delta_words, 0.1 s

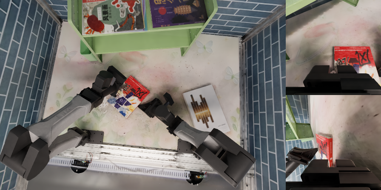R -16 745 45, -62 55 55, 41 83 -37, 0. L -139 737 155, 40 79 47, 75 1 -66, 0. Camera 756, 0 99 15, 100 0 0

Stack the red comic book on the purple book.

R left 2 up 2 away 2 cw 1 L right 0
